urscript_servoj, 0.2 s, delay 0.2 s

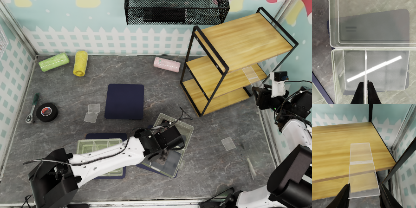R joints -33 96 60 2 -40 -23, 435 -458 180, 89 19 -42, 21 -98 -1, 44. L joints -63 110 82 -49 -8 -35, 214 -40 70, 24 -11 -96, -43 -90 0, 7. Camera -5 -3 863, 47 -5 -88, -2 -100 4
servoj([-0.5802, 1.6779, 1.0553, 0.0371, -0.6999, -0.3966]) # right
rq_move(134) # right
servoj([-1.0960, 1.9155, 1.4240, -0.8500, -0.1482, -0.6105]) # left
rq_move(237) # left

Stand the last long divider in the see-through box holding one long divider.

rq_move(255) # right
servoj([-1.0967, 1.8915, 1.4487, -0.8949, -0.1467, -0.6124]) # left
rq_move(255) # left
